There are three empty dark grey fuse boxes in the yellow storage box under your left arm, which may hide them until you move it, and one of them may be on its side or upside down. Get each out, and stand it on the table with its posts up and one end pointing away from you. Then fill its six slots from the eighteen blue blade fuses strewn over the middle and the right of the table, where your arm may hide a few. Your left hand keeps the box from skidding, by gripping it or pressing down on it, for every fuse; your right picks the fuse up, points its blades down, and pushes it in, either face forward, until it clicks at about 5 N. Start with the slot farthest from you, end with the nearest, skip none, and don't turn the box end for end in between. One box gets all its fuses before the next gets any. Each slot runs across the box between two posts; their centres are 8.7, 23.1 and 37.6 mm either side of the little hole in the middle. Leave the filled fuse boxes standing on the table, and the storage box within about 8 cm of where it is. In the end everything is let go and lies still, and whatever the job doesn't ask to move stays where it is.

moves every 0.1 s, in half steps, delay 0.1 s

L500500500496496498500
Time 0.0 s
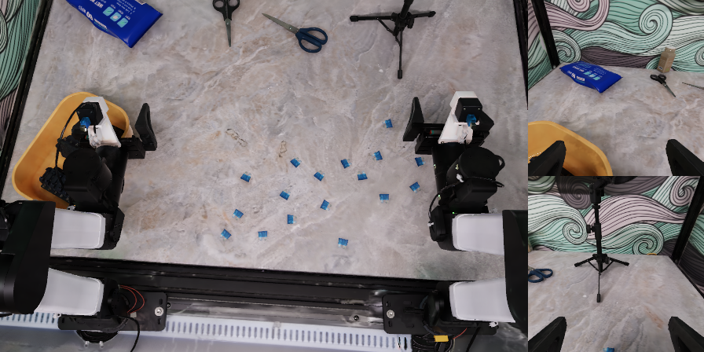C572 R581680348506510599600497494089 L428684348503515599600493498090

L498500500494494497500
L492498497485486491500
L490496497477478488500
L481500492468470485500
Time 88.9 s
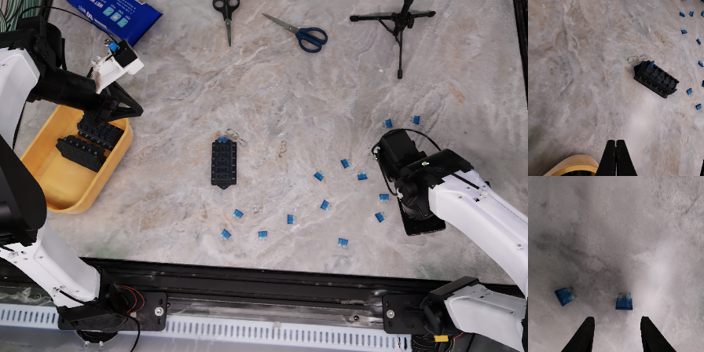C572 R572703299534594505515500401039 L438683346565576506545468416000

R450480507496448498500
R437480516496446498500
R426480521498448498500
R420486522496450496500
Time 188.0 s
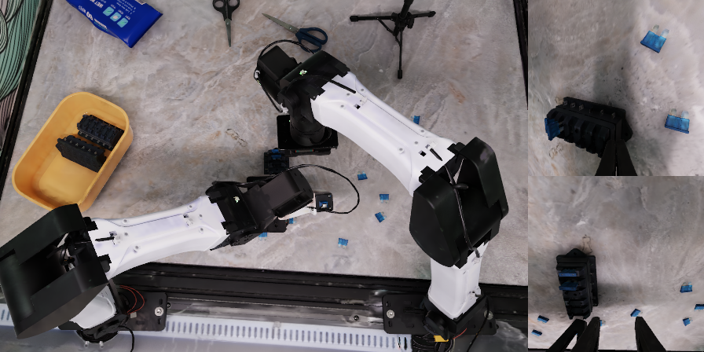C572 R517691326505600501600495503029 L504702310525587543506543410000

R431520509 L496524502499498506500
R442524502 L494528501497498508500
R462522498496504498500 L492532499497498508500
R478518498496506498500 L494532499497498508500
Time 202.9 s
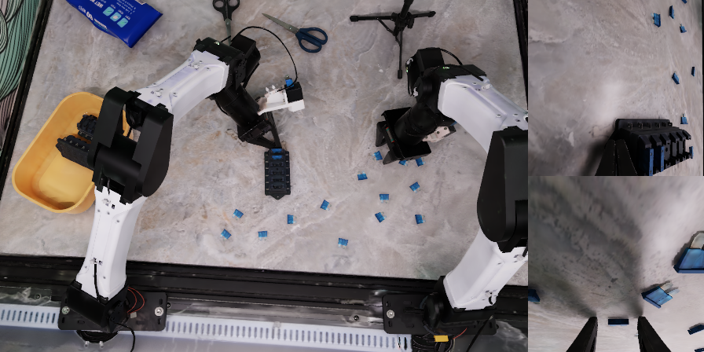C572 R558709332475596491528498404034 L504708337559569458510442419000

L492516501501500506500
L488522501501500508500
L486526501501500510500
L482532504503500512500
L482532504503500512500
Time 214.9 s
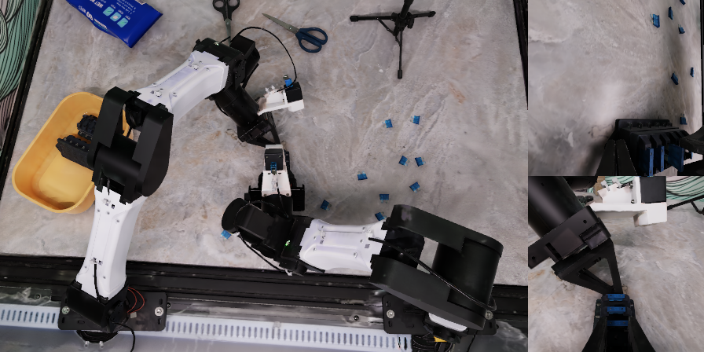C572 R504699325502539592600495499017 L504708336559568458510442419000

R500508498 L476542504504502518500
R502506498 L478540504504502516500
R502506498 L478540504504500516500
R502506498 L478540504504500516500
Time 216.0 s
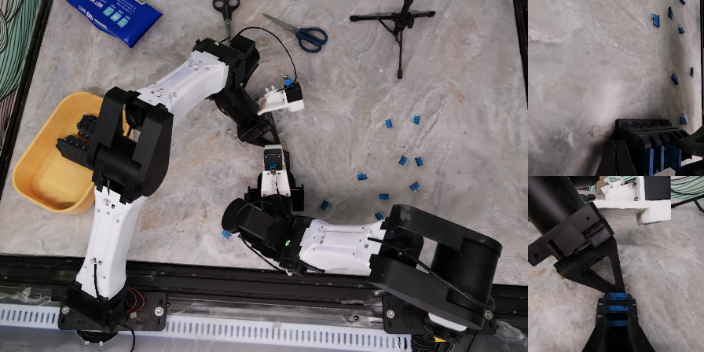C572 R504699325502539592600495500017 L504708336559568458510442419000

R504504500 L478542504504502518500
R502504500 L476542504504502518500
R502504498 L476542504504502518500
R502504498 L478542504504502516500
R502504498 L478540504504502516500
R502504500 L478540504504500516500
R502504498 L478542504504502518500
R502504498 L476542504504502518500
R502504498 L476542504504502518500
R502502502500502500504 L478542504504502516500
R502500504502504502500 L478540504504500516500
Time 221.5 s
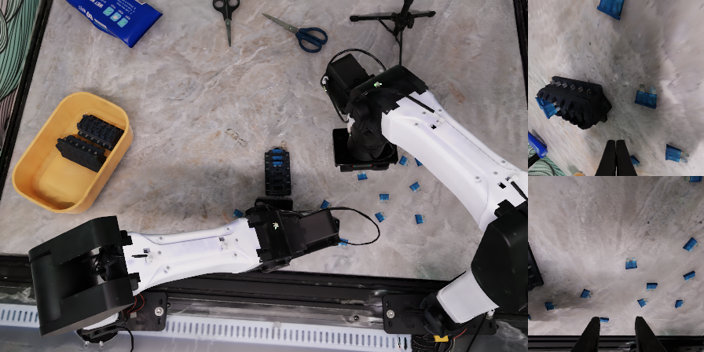C572 R541687318506600499600494502029 L501702303498585552494552415000

L511492531515492490500
L507488529513492491500
L507490529513494491500
L505492532513494493500
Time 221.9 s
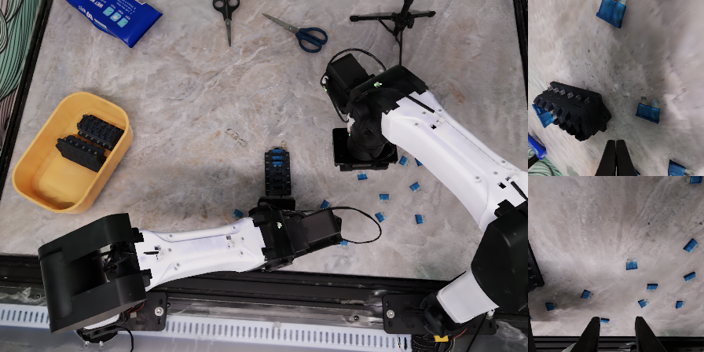C572 R541687318506600499600494502029 L502704304499585553495553415000

L505490530511494493500
L505488528511494493500
L505484526511496493500
L504482524511496493500
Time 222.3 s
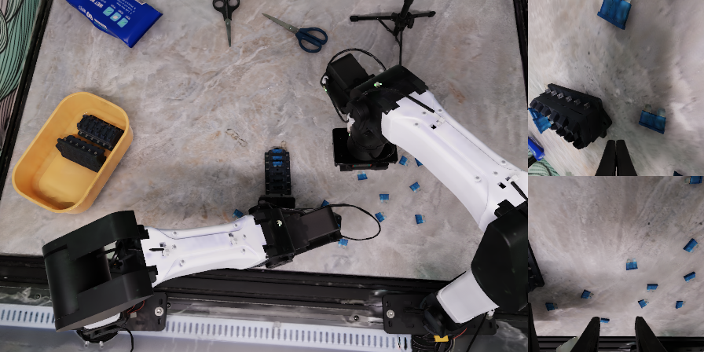C572 R541687318506600499600494502029 L503706305499585553496553416000

L502482522512496495500
L502480520512496495500
L502480520512496495500
L502480520512496495500
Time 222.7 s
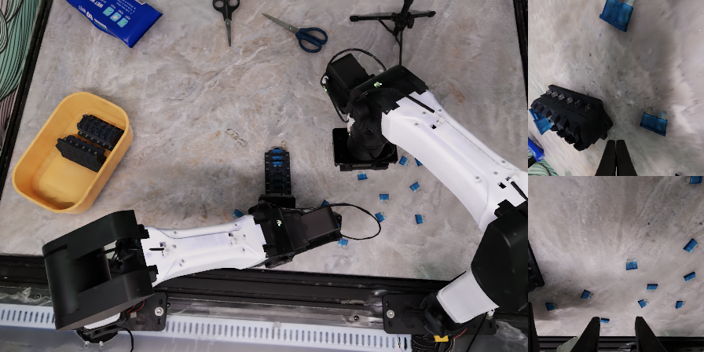C572 R541687318506600499600494502029 L503706305499584554496554416000

L502482518510496495500
L499484514508496497500
L501486508506498497500
L502488504
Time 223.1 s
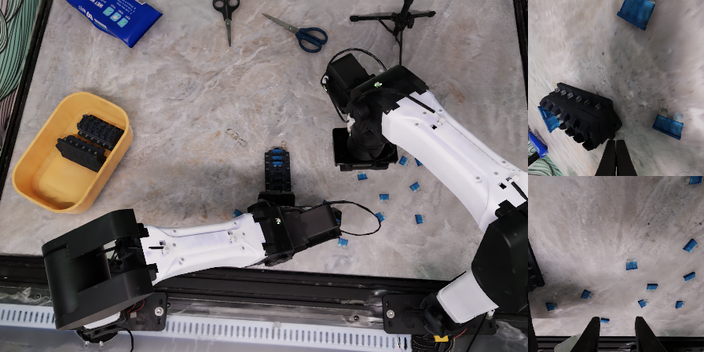C572 R541687318505600500600495502029 L503705307499582557497557418000

L504490502
L504492500
L504492500
L504494500
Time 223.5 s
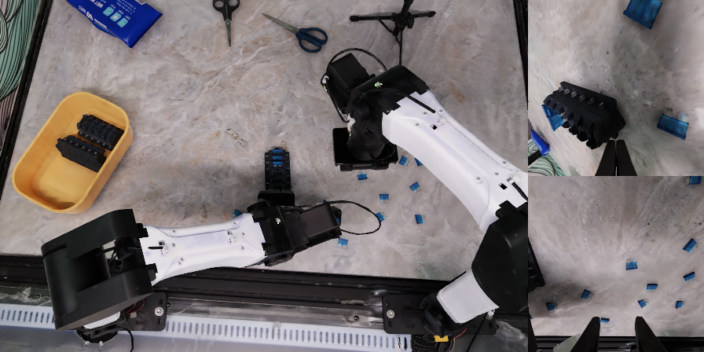C572 R541687318505600500600495502029 L503704308499582558498558418000

L502496500
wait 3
R486500501 L502500502500498498500
R472500503 L505500506502498498500
R442504508 L505500510504498498500
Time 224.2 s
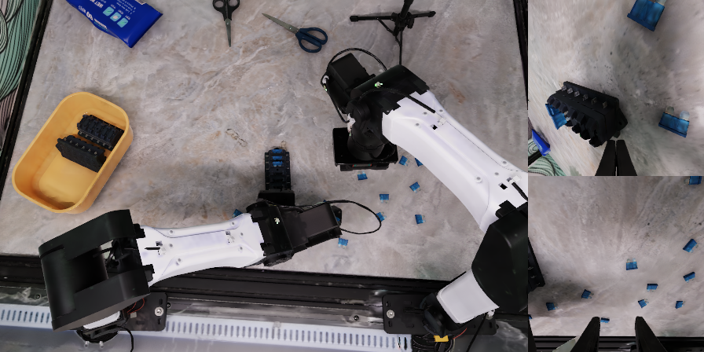C572 R541687318505600500600495501029 L503704308499581558498558419000

R420512508 L505500514506496497500
R416524504494502497500 L505502514506496497500
R418532502492504497500 L503504514506496497500
R420532504492506497500 L503508512
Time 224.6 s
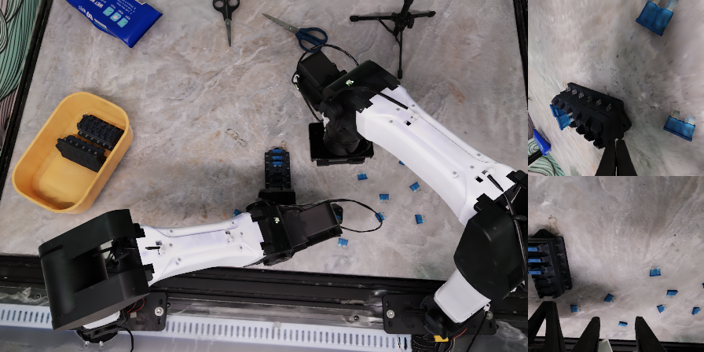C572 R529686321503600503600496504029 L503703309500580560500560420000

R414532506494506497500 L501510512
R438530500493506495500 L499512508
R440534500491506495500 L497516506
R440538500491506495500 L496520504501498506500
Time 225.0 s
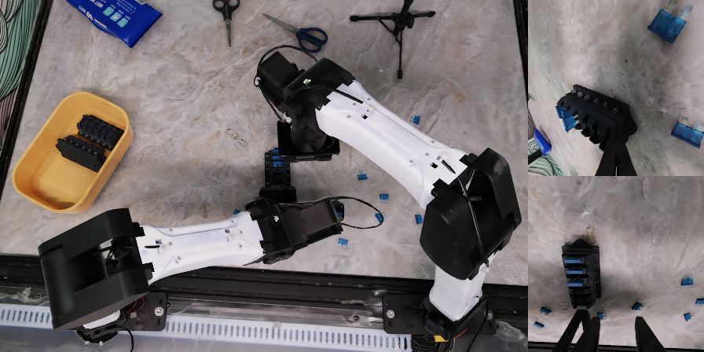C572 R517688323503600503600497504029 L504703310502579561502561421000

R438540504493506495500 L494520503501498506500
R447544497493504495500 L492526503499498508500
R461544496491504493500 L492530501499498510500
R476540496493504495500 L490534501499498510500
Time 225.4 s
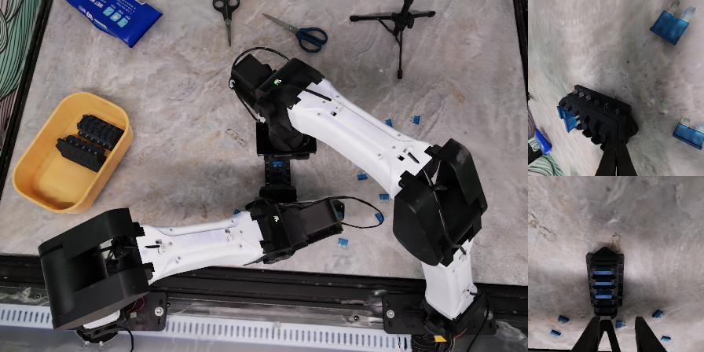C572 R508692325503600502600497503029 L504703310501579561502561421000

R484540498493504495500 L490534501497498510500
R491538491493502495500 L492532501497498510500
R489536493493502495500 L492532501497498510500
R489534491493502495500 L492530501499498508500
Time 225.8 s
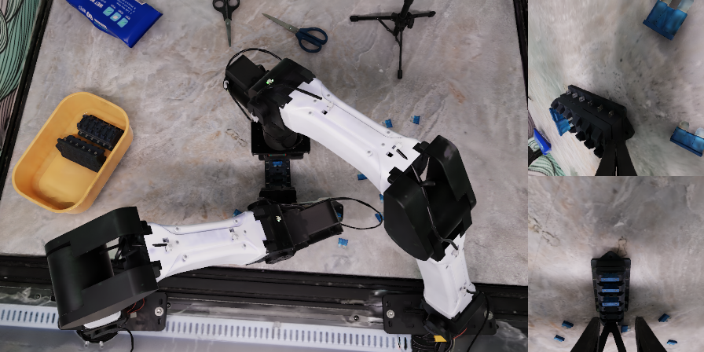C572 R506693326503600502600497501029 L504705310499580561500561420000

R491532491493502495500 L494524501499498508500
R491528491495500494500 L494520501499498506500
R491524493496500496500 L494520501499498506500
R491524493496500496500 L494520501499498506500
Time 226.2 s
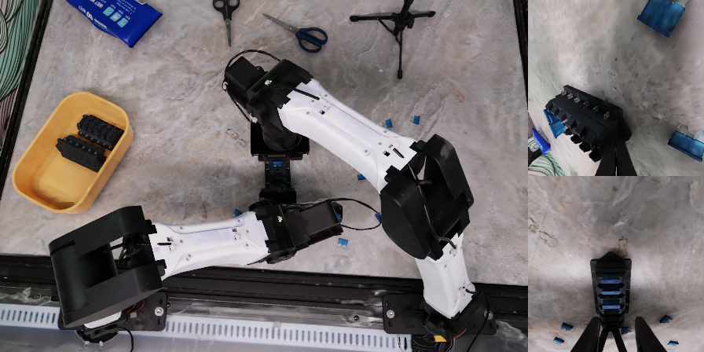C572 R506694326504600501600496501029 L503706310499580560500560420000

R493522495 L494520501499498506500
R496514496 L492522497497500506500
R498504500 L489520493495500507500
L491516493494500505500
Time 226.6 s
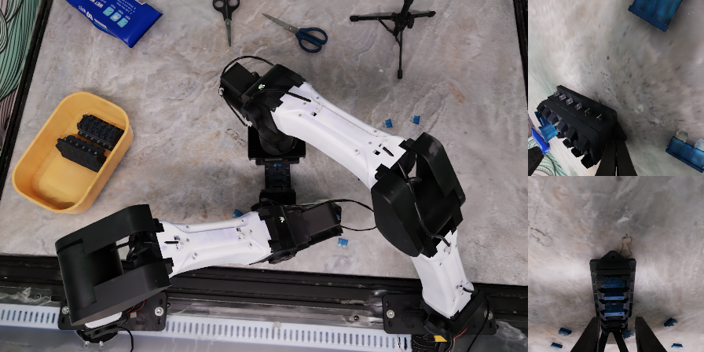C572 R505698325505600499600495501029 L503708310497580560499560420000

L489520489493500507500
L484524485491502509500
L482528484489502509500
L484528483489502509500
L480532480485502512500
L478536476483502512500
L478538476483502512500
L478538476483502512500
L476536478485502512500
L476536478485502514500
L476536478485502514500
L478536478485502512500
L478536476485502512500
L478536476485502512500
L476536476485502512500
R498500500500500500481 L478536476485502512500
R496502498500500500480 L476536476485502512500
R496504498498500500486 L476536478485502512500
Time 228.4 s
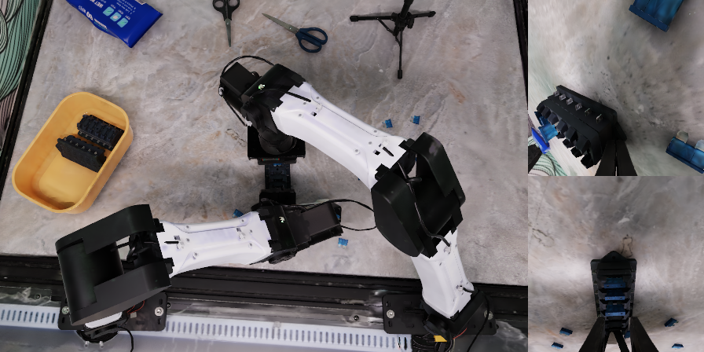C572 R505697325505600499600495501015 L503708310497580560499560420000

R498508496 L478536476485502512500
R498512496 L478536476485502512500
R500514496 L476536478485502514500
R502516496 L476536478485502514500
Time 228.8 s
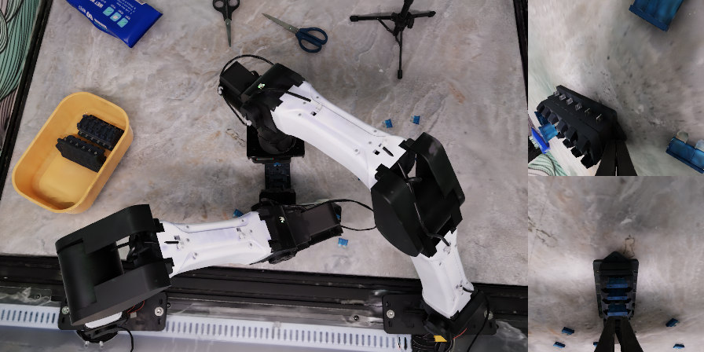C572 R504697325504600499600496501004 L503708310497580560499560420000

R502518496496500496500 L478536476485502512500
R503526494495500494500 L478536476483502512500
R503534494493500495500 L478536476483502512500
R505552491493500493500 L478536478485502512500
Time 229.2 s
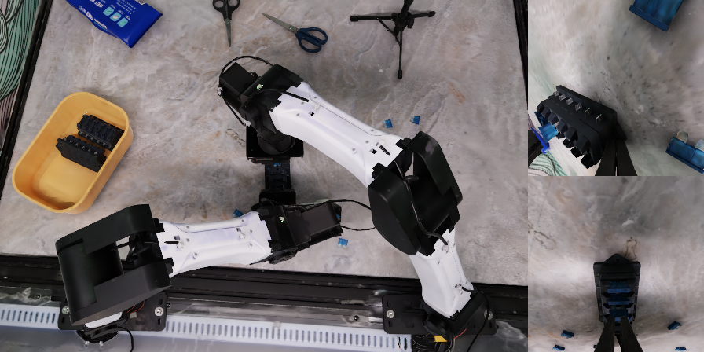C572 R504699325505600499600495501004 L503708310497580560499560420000

R505566491491500493500 L476536478485502514500
R507574489491500491500 L476536478485502514500
R509586487489500489500 L478536476485502512500
R511598485487500487500 L478536476485502512500
R511606485487500487500 L478536476485502512500
R512612483487500487500 L476536476485502512500
R512616483484500485500 L478536478485502512500
R512618483484500485500 L478536478485502512500
R512620483484500485500 L478536478485502512500
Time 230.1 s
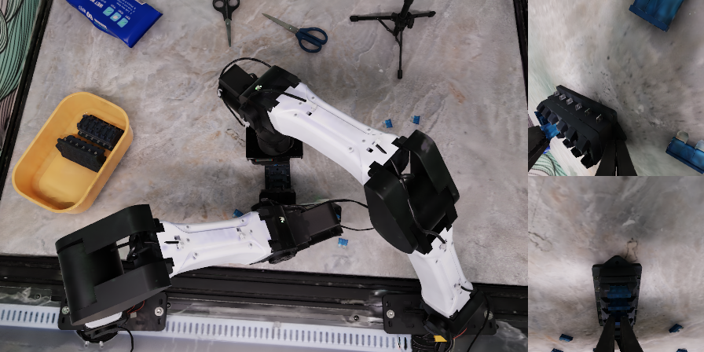C572 R504700325505600498600495501004 L503708310497580560499560420000

R514622481484500485500 L478536478485502512500
R514624481484500485500 L476536478485502512500
R514628481484500485500 L478536478485502512500
R512626483484500485500 L478536478485502514500
R512626483484500485500 L478536478485502512500
R512624483485500487500 L476536478485502512500
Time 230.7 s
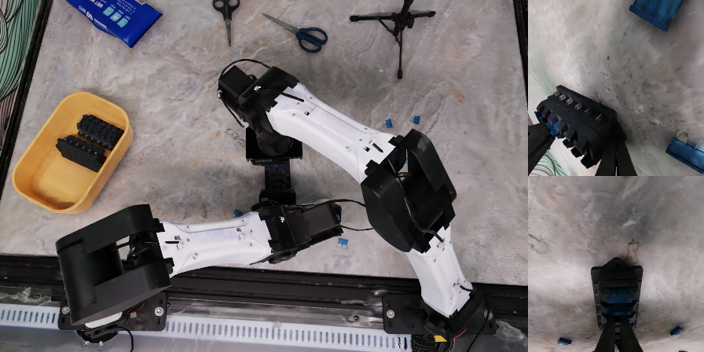C572 R504701325506600497600494501004 L503708310496580560499560420000

R512624481487500487500 L478536478485502512500
R514626483487500487500 L476536478485502512500
R514626483487500487500 L478536478485502512500
R512626481485500487500 L478536478485502512500
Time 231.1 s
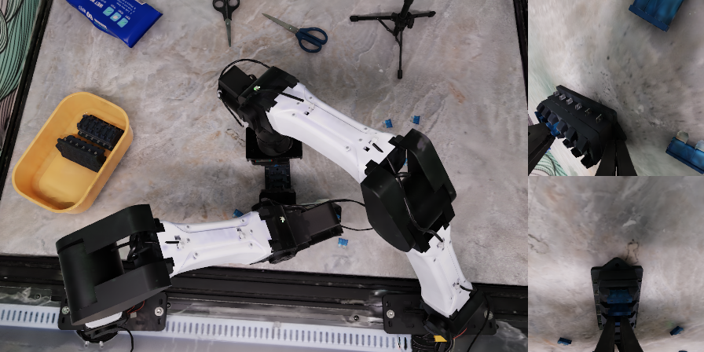C572 R504701325506600497600494501004 L503708310496580560499560420000

R512626481484500485500 L478536478485502512500
R513610485487500487500 L476536478485502512500
R511596489491500489500 L476536478485502512500
R508568495495500492500 L478536478485502512500
R506540499500500496500 L478536478485502512500
R504518504502500498500 L476536478485502512500
R514484497502500500500 L495496490496502498500
R523448490500500502500 L513456505505500485500
R546440475492500501500 L510450501506500483500
R567434461484500502500 L508446497506500479500
R578440456480500502500 L503452494506500481500
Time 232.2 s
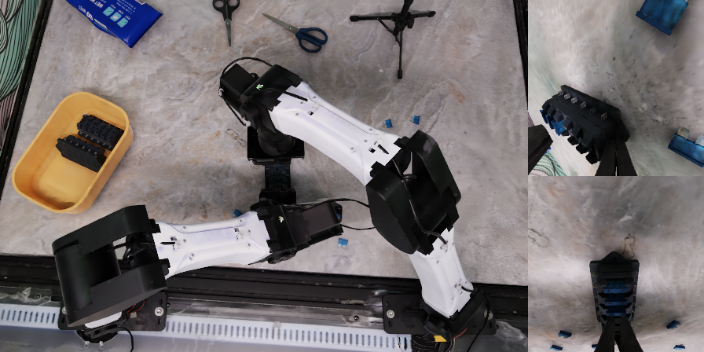C572 R506698324505600496600495501004 L503706310498579561500561421000

R592464455478500500511 L499452486506500481500
R596484454476498500511 L498448484506502479500
R598494454476496502507 L498438482508502477500
R571492467482496504500 L507444485506502479500
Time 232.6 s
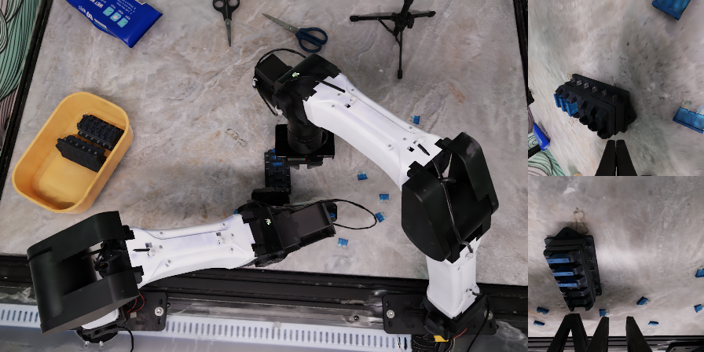C572 R519694320504599486600495498014 L500701309501579562504562421000

R567492471486494505513 L509450493500502480500
R570496473488494505513 L502460498494500482500
R585504467486494505507 L496458500490500483500
R566500479490496505500 L496460500490502485500
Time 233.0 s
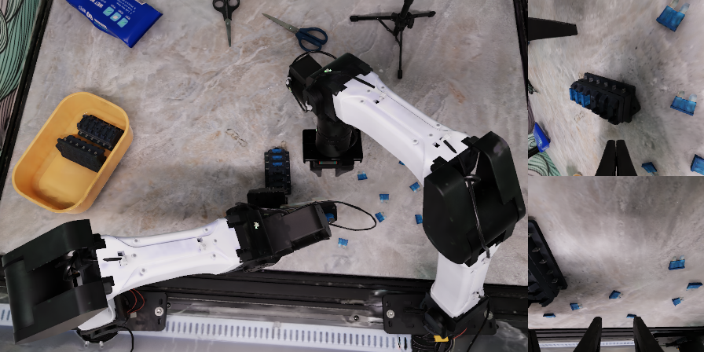C572 R531695316504597478600495498026 L501696308507579561508561421000

R565504484494494505508 L495464507484502483500
R566508481497492506508 L495470511478504484500
R580514476494492505505 L494468517474506480500
R565508484496494504500 L503466510480508482500
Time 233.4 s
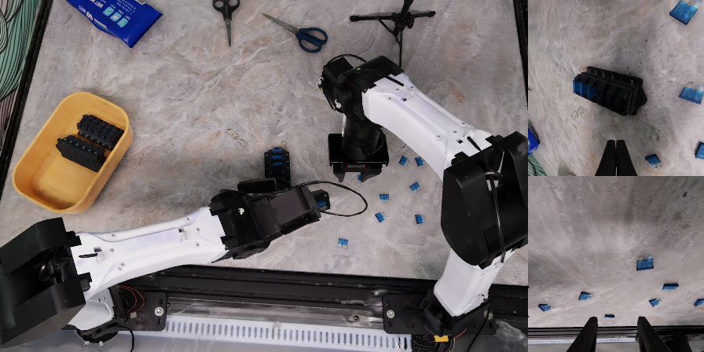C572 R542698314503596472600496498034 L497694310509583555514553416000

R559516490500494504500 L509462511480510478500
R561528488502492504500 L511462513476510476500
R563532484502492504500 L510464515474510476500
R557530490504492502500 L507462525467510473500
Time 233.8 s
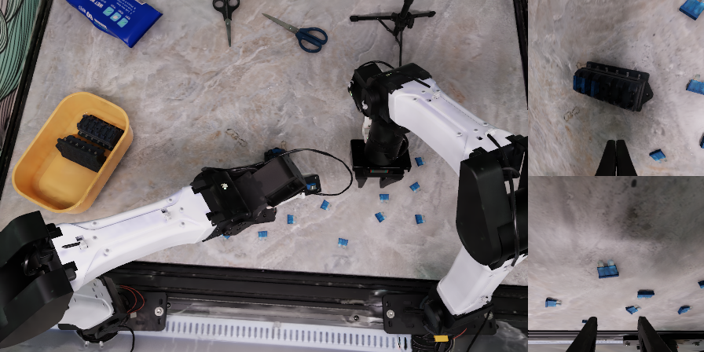C572 R551702312501595469600498497034 L495694314514589543518541410000

R542526498506492501500 L509466525463512470500
R524514498508492501500 L507470527456512466500
R514504497506492501500 L507480525452514467500
R510498495504494500500 L508488519451516469500
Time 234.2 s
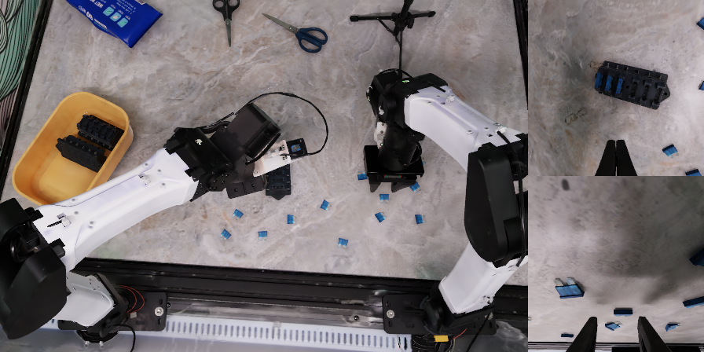C572 R557707312500595470600499498034 L492690322524593528525522406000

R509494493 L510486515450518467500
R509492491 L518486516450518465500
R509492491 L524486520450518465500
R507494491 L538492522450516465500
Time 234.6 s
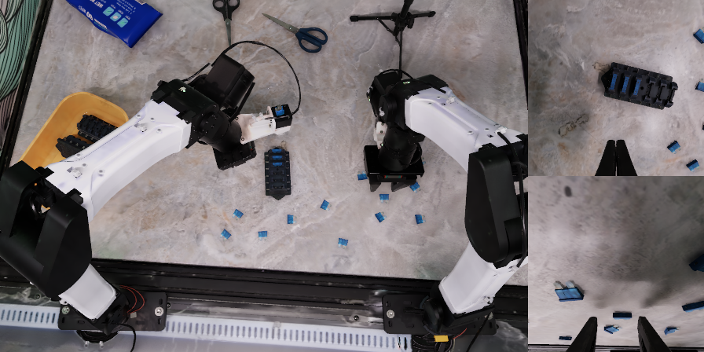C572 R557707312500596472600499499034 L490692330535593504526495404000

R507496493 L546496522450516463500
R505498493 L548498519450514463500
R504500496 L548498521450512463500
R502498496 L544498514454510466500
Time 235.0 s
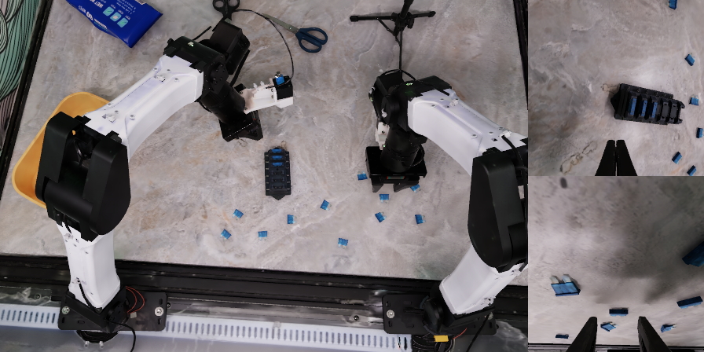C572 R558707312501596473600499500034 L495696339547586482522469407000

R500498496 L543498506459508468500
R500498496 L535500485467508475500
L529498473478506478500
L523494472486506483500
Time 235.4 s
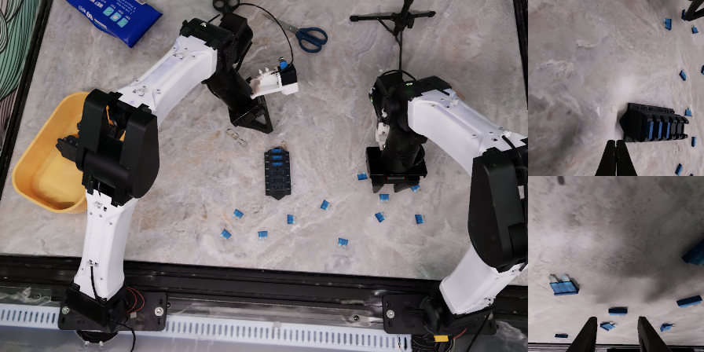C572 R558707312501596472600499500034 L500701343555577467517451414000

L522494476492504485500
L520498480497504486500
L518502480497504488500
L521496486499504488500
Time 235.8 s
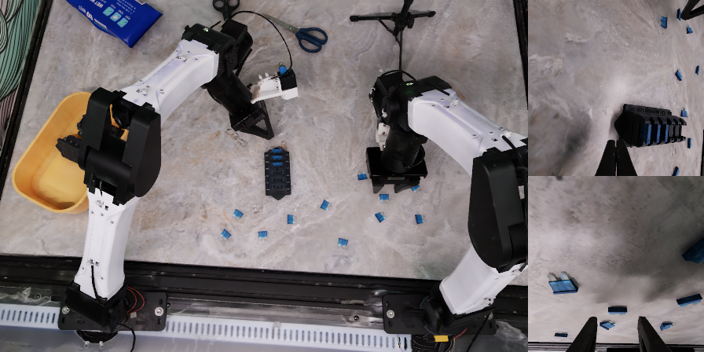C572 R558707311501596472600499500034 L500703341556575464516447416000

L523492488501504488500
L523496484499504488500
L520496482499504488500
L521490486499502488500
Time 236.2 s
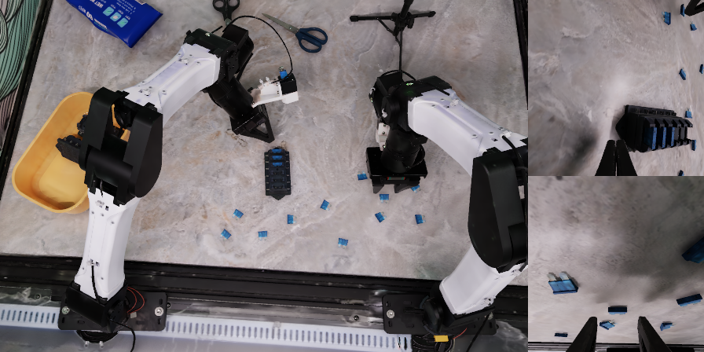C572 R558707311501596472600499500034 L500706340556575464516448416000

L521486488501502488500
L521480490501502488500
L521476490501504488500
L519474492501504488500
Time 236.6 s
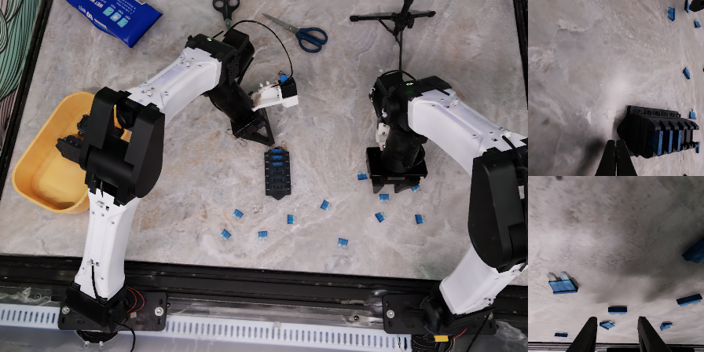C572 R558707311501596472600499500034 L500708339556575464516447417000

L519474492501504488500
L518474494501502490500
L512478497501502492500
L506480499503502494500
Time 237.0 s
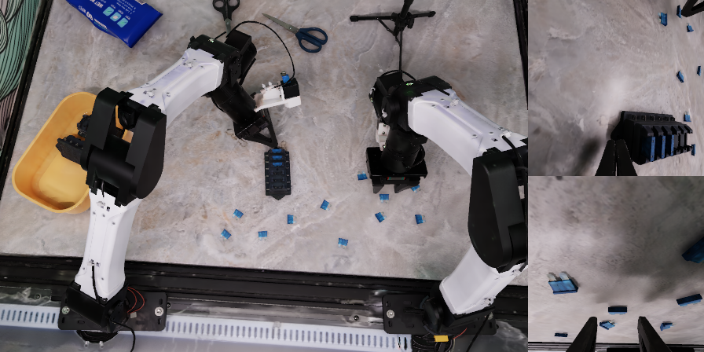C572 R558707311501596472600499500034 L502707338558572462514446417000

L502484504
L500486504
L498492502
hold
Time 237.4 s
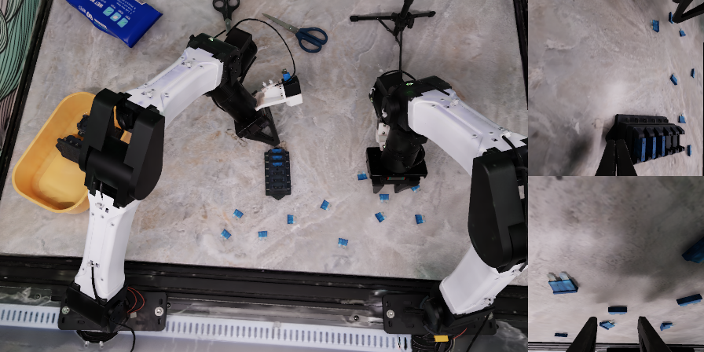C572 R558707311501596472600499500034 L503704338559571463512446417000

hold
L498504500
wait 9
R500504500 L500502498
R500506500 L502502498498500500500
R500510500 L504502496496500498500
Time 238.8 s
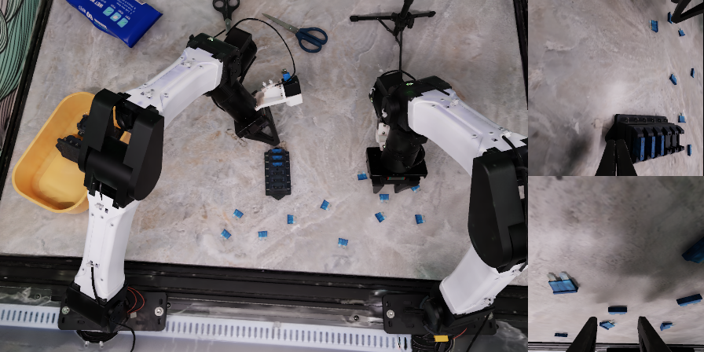C572 R558707311501596472600499500034 L503704338559571463512447416000

R502516498 L507502493
R502520498 L507504491
R500522498 L509506491494500497500
R500520500 L509508489492500497500
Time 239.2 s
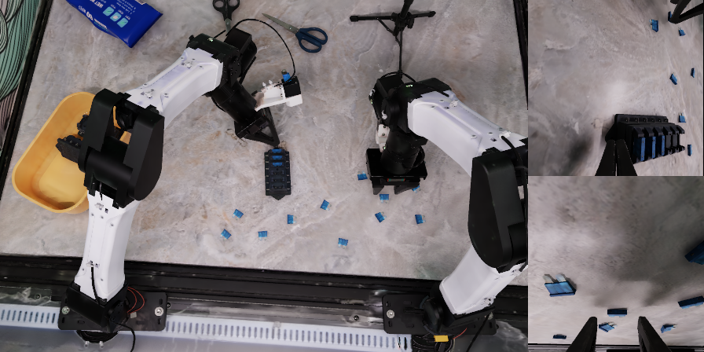C572 R558707311501596472600499500034 L503704338559571463512446416000

R500518502 L509508491492500497500
R500516500 L509514491492502499500
R500514500 L507518489492502501500
R500514498 L507522489490502501500
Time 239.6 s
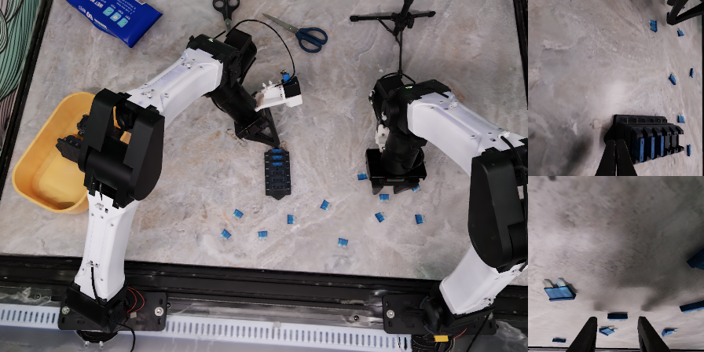C572 R558708311501596473600499500034 L503704338560571462511446417000

R502514498 L507526489490500501500
R500512498 L505528489488500501500
R500510498 L505532487488500501500
R500508498 L505532487488500501500
